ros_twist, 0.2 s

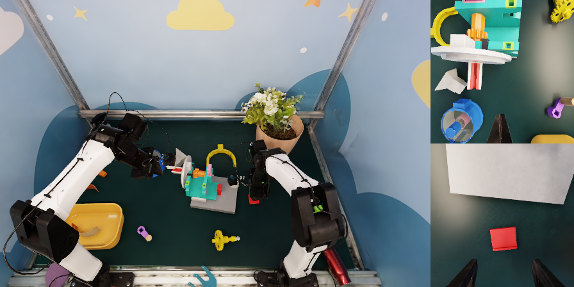R 311 -222 75, 4 8 -100, 100 -5 4, 63. L 306 128 222, 10 -44 -89, -98 9 -15, 0. Camera -117 -63 898, 63 0 -77, 0 -100 0

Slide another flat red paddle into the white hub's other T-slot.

right_twist: {linear: {x: 0.009, y: 0.008, z: -0.022}, angular: {x: -0.02, y: 0.03, z: 0.20}}
right_gripper: {position: 0.064}
left_twist: {linear: {x: 0.001, y: 0.000, z: -0.002}, angular: {x: 0.00, y: 0.00, z: 0.00}}
left_gripper: {position: 0.000}
